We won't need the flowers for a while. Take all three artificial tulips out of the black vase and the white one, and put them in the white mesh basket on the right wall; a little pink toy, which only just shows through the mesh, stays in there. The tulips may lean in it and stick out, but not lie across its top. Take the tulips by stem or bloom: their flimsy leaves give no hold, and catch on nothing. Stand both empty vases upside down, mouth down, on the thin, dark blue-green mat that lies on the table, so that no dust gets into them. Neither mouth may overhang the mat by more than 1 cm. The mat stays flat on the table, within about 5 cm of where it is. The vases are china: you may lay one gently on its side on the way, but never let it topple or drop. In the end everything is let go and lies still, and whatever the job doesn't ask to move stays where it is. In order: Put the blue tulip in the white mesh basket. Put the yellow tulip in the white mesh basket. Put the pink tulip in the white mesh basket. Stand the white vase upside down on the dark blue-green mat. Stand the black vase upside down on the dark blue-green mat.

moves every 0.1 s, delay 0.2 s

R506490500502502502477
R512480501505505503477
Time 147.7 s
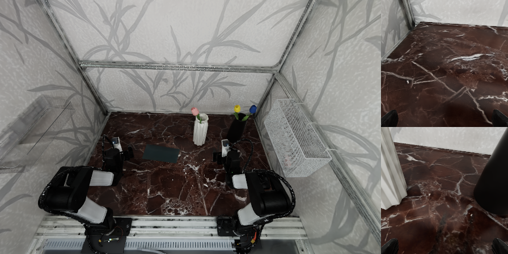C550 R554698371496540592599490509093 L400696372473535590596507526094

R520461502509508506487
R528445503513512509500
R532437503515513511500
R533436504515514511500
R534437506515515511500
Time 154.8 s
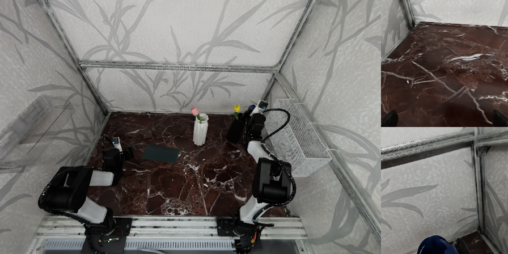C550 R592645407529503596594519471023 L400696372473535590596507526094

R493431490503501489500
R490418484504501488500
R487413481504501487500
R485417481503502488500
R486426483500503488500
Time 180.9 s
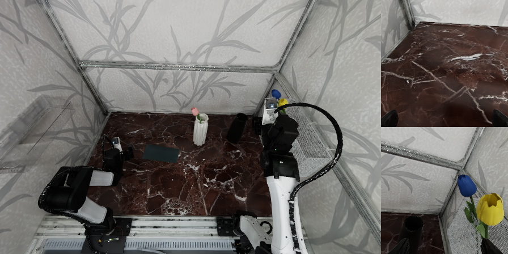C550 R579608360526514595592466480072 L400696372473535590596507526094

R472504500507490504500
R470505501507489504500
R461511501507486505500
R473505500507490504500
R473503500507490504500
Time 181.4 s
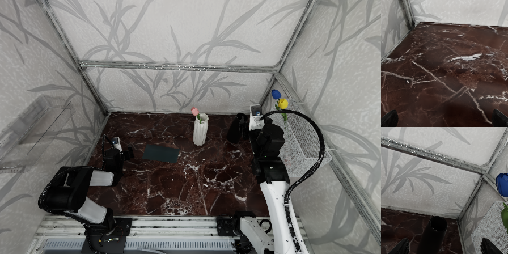C550 R566617362510514599595469495072 L400696372473535590596507526094

R470503500508489504500
R462509500508487505500
R472505499506490504500
R473503499507491505500
R471502500508490505500
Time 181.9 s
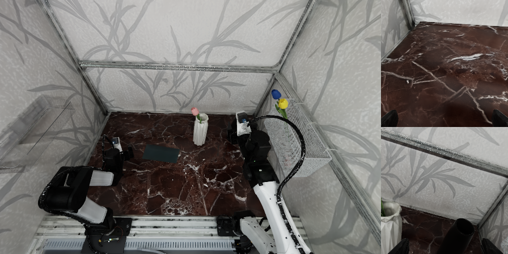C550 R553626363494513599595472509072 L400696372473535590596507526094

R462510501507488505500
R472506501505491504500
R472505502506491505500
R471506503506491505500
R465512502505489505500
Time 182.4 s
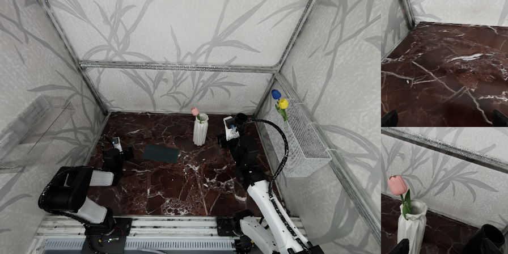C550 R542631364482509598594474519072 L400696372473535590596507526094

R472509502504491504500
R477504501505492505500
R481499501506494505500
R480500500505494505500
R482502500504494504500
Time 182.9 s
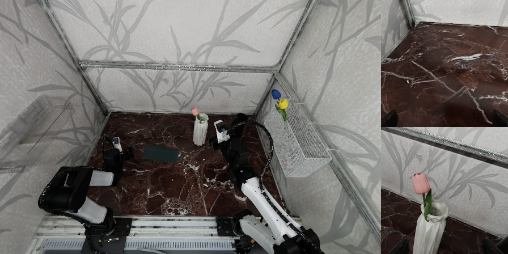C550 R532638366471507595592475530072 L400696372473535590596507526094

R486500500504495504500
R488499500504496504500
R489499499503496503500
R489500498503496503500
R490500498502496503500
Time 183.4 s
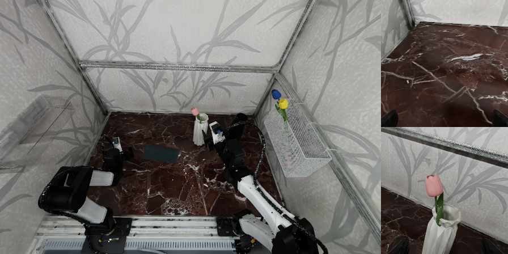C550 R526641367466504594591476534072 L400696372473535590596507526094

R490501499502497503500
R492500499501498503500
R494499499501498503500
R497498498
R498498498
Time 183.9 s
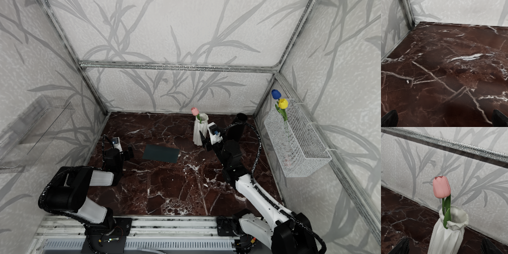C550 R524642367463503593590477537072 L400696372473535590596507526094

R498499498
R498499498
R499499499
R499498499
hold
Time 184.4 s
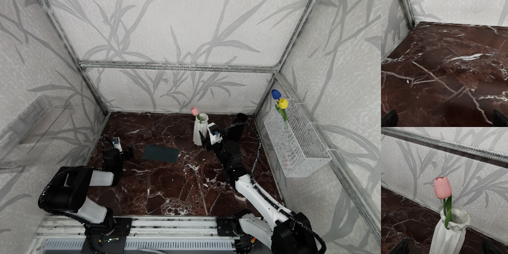C550 R523641367462502593590478537072 L400696372473535590596507526094

hold
hold
hold
R495500510
R490499520
R484498532
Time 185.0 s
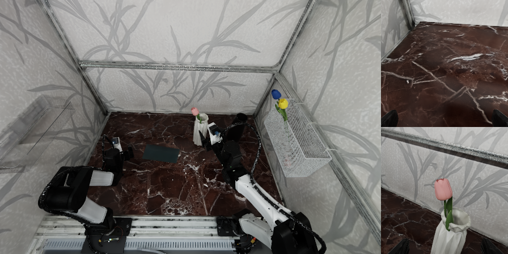C550 R523641367462502592590479538072 L400696372473535590596507526094

R481489539
R482480537504501502500
R484478536505501503500
R486480533505501503500
R488483531504501502500
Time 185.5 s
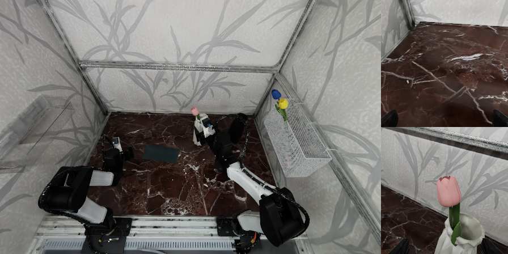C550 R516645380461506592589479540072 L400696372473535590596507526094

R490486527503501502500
R494486518503502502500
R495486516503502502500
R496487514503502501500
R496487516503502501500
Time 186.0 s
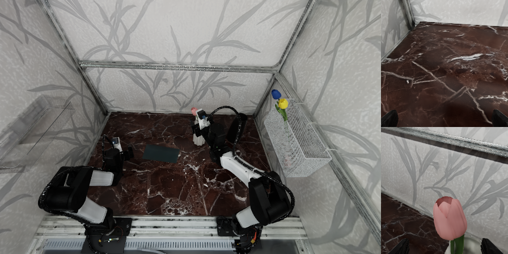C550 R512644389460505592590480540072 L400696372473535590596507526094

R497489515503502501500
R497489514502502501500
R498489513
R498488513
R498490511
